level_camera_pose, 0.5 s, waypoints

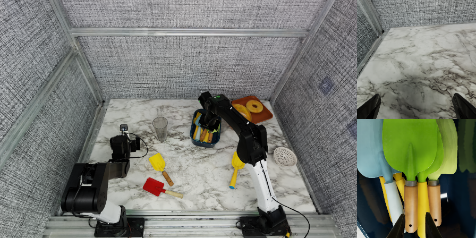R 161 805 580, -4 99 10, 91 8 -40, 25. L -264 788 516, -15 42 90, 99 11 11, 91. Camera 883, 1 78 63, 100 -1 0
R540701395496599510591508460025 L434697379485542590599511511091

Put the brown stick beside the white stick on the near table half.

R538714398495599512592509463024
